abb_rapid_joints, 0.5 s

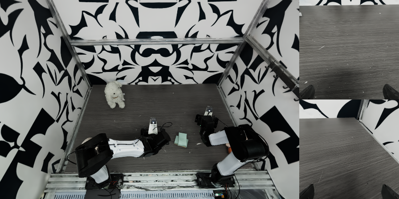R joints 8 95 21 49 32 5, 376 -340 79, 84 -41 -35, -38 -91 14, 91. L joints -64 93 46 -2 -51 -42, 271 36 107, 87 -3 -49, -4 -100 0, 91. Camera -124 65 886, 63 -1 -78, -1 -100 0
T_ROB_R: MoveAbsJ [8.2,95.0,20.9,48.8,32.0,5.4], vmax, fine, tool0;
T_ROB_R: g_MoveTo 90.6;
T_ROB_L: MoveAbsJ [-64.1,92.7,45.9,-1.7,-50.9,-42.2], vmax, fine, tool0;
T_ROB_L: g_MoveTo 90.6;

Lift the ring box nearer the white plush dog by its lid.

T_ROB_L: MoveAbsJ [-72.9,102.1,58.8,-13.9,-54.3,-51.6], vmax, fine, tool0;
